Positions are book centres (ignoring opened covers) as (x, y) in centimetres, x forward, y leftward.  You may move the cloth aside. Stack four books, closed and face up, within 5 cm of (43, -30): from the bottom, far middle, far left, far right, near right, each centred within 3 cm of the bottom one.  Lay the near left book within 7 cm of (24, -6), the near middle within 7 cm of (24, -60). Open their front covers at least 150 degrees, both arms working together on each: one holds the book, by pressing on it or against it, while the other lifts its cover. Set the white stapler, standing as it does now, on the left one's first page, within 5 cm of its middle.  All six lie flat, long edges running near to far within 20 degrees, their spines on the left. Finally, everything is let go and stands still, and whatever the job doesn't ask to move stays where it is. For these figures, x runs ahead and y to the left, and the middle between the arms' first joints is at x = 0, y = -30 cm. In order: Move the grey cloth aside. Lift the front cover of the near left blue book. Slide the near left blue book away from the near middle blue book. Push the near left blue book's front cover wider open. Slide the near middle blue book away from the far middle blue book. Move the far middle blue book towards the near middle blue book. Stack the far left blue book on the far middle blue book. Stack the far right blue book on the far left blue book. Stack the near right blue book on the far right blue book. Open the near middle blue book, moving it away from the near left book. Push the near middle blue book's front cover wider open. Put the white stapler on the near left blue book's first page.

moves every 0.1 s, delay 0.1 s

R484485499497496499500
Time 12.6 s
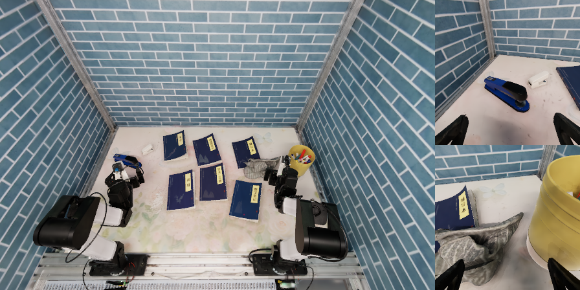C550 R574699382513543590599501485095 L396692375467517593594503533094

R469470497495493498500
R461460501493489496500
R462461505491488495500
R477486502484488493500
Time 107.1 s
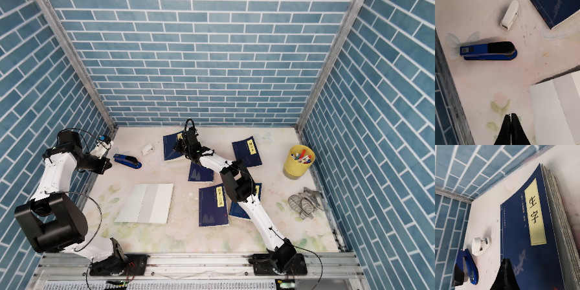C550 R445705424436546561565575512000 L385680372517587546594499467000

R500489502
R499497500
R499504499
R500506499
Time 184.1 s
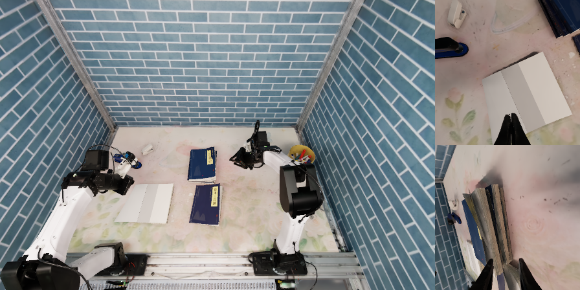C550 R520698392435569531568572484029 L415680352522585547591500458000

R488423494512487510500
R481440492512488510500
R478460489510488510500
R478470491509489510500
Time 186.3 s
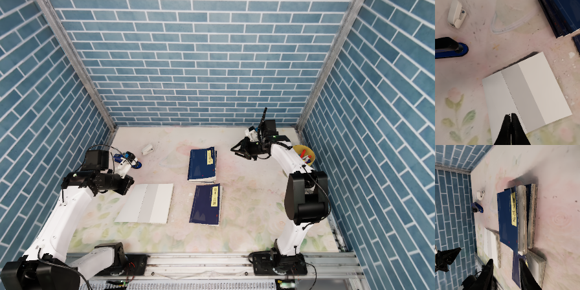C550 R519677390425559530561579499029 L415680352522585547591500458000

R494507472498491487537 L526504490501498495500
R494507472498491488519 L524503491501498495500
R495506465498489485500 L526501491503496494500
R497507460499488482500 L527499493504493494500
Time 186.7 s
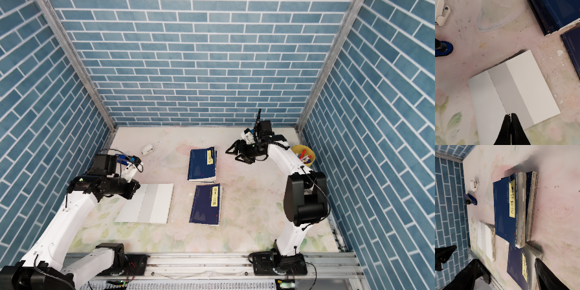C550 R516679385428565524567574503065 L421682349526585546590496457000

R499506467499490485500 L522501495503494495500
R498507463498489483500 L525500494504493494500
R500510460497488481500 L525500496504491493500
R501509467497491484500 L522499496504493494500
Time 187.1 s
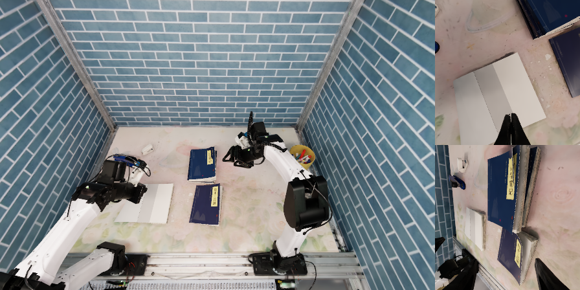C550 R513680375435575515576564511065 L430684345529583547591492459000

R499508462498489483500 L524498496504492493500
R501508460498488481500 L526498497505491493500
R503508467498491484500 L521499498504493494500
R502510463497489483500 L523499497504492493500
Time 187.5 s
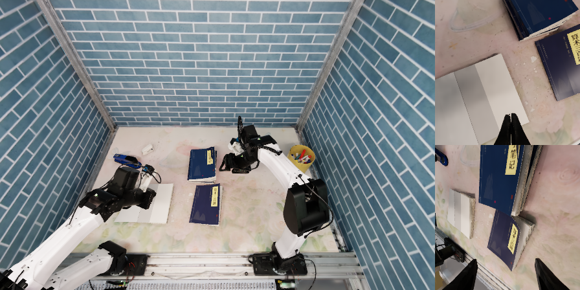C550 R510682365445583507583552521065 L440686341533581548591487460000

R503511460497489481500 L524498498505490492500
R506510467497492484500 L522498498505492494500
R503510461497490482500 L523498498505491492500
R506512459496489480500 L524498500506489491500
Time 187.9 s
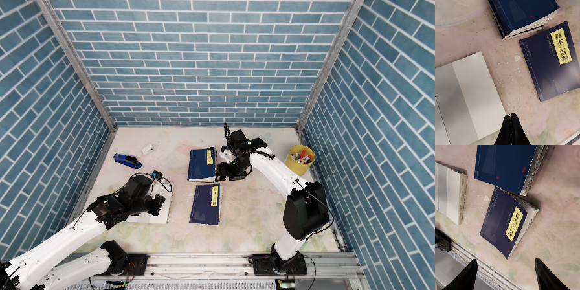C550 R506683356456590501586541531065 L448688337536579549591483462000

R508512467496492482500 L520498500505491493500
R506512462496490481500 L521501500505491493500
R507511460497490479500 L521505502505490493500
R509509468497493482500 L516505502504492494500
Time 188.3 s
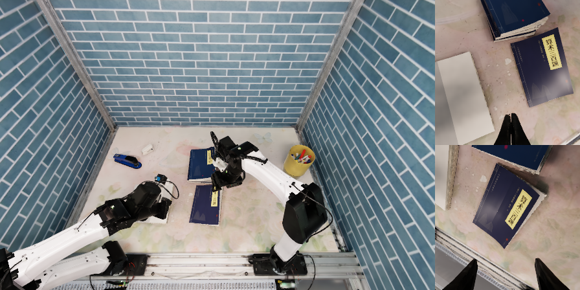C550 R504685346470595496586529542065 L455690334538576553591479465000

R508511465496492481500 L517509502504493494500
R509514466497492479500 L518509503505492493500
R508523463497491477500 L519520502505493494500
R505531461496490477500 L518526501504494495500
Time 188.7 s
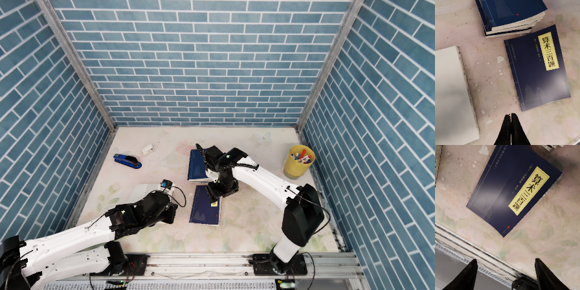C550 R501687335484598493583518552065 L461696332538575554592476468000

R511529474496495481500 L511515506505494495500
R516537481497499483500 L511510508506495494500
R516542486498500486500 L512507508506496493500
R513548486498500488500 L512513505505496495500
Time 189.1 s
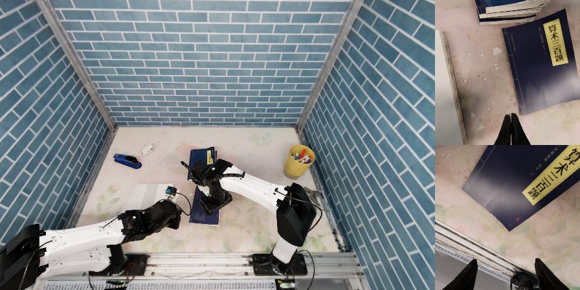C550 R500694327496599490580509560065 L463704331538575555592475470000

R509539490498500491500 L509510504504497496500
R507534493499500493500 L508506505504497496500
R506529495500501494500 L508503506505497495500
R508530494500500493500 L507504505504497496500
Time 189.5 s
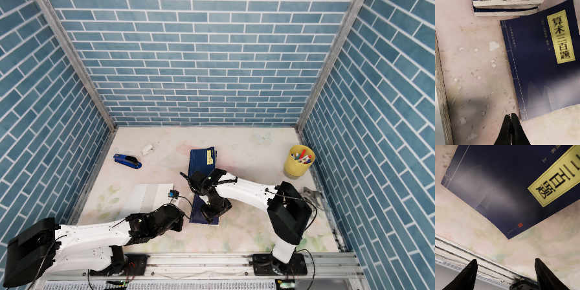C550 R500704324501599489579506561065 L465710331538574556592474471000

R510529493499500492500 L505505504504498497500
R511526494499500492500 L505503504504497497500
R511522495499501492500 L504501504504498498500
R512520494499501492500 L504501504503498498500
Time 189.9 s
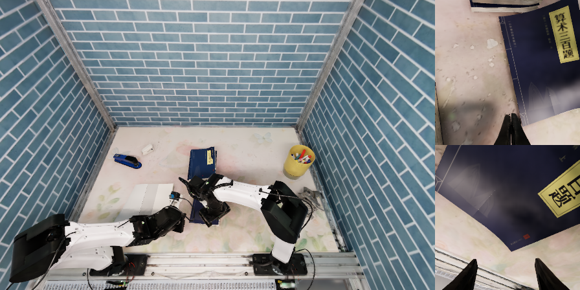C550 R499709323502599489578505562065 L466713331539573556592473471000

R513520494499501492500 L503501504503498498500
R514520493499500492500 L502502503503498499500
R514520493499500492500 L501503503503498499500
R514517494498501492500 L501501503503498499500
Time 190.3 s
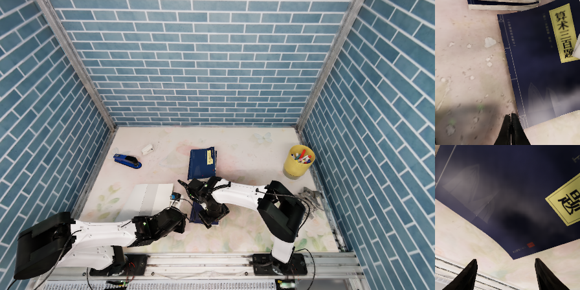C550 R498712323502599490578505562065 L467714331540572557592473471000

R514514494498501492500 L501499503503498499500
R515512495498501492500 L501497503503498499500
R515510495498501493500 L501497503503498499500
R515510494498501492500 L500498503502498500500
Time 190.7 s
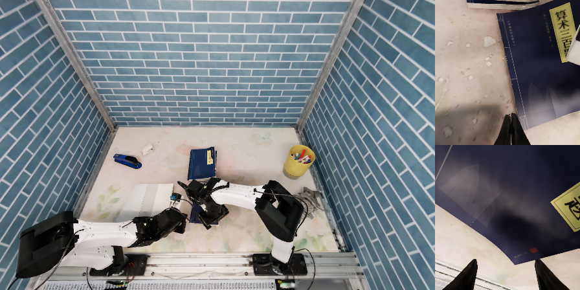C550 R498714323502599490578504562065 L467715331540572557592472471000

R516510494498501492500 L500498503502498500500
R514509495498501493500 L500499502
R512505496499501495500 L500498502
R507501497499500497500 L500498501
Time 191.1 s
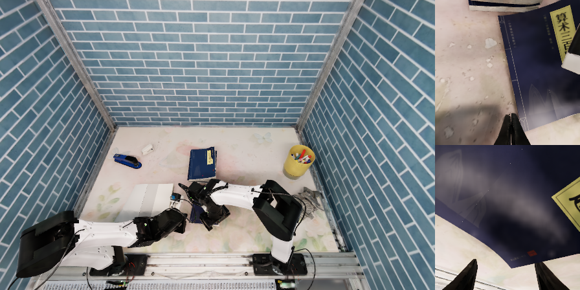C550 R500716322507599489579502562065 L467715331539571558592473472000

R504500498
R502499499
hold
hold
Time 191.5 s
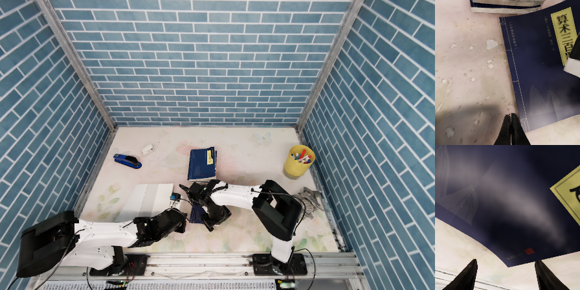C550 R502716321509599488579500562065 L467715332539571559592473472000

hold
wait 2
R501506501 L504505501
R503513501500499500500 L507512502500499500500
R502516501 L508515502
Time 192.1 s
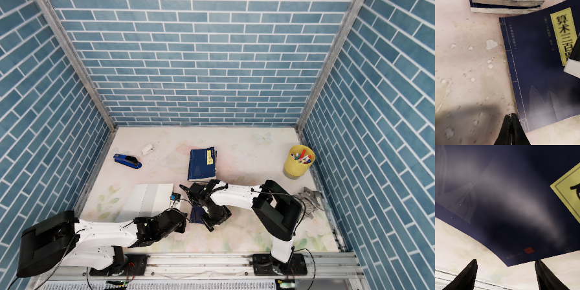C550 R502717321509599488579500562065 L468715332539571559592473472000

R498517503 L508515502
R494512505502499502500 L508507503502499497500
R493507505502499503500 L508504503502499497500
R490504505502499503500 L505503501
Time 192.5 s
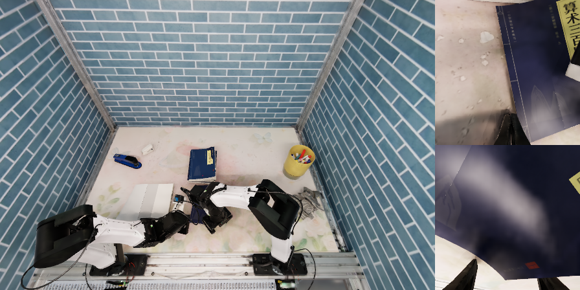C550 R504720320511598487578499562065 L470719332538571559592473472000

R487503506502499503500 L503503500
R487503506502500503500 L501503500
R484502507502500503500 L501503500
R482502507502500503500 L501503499
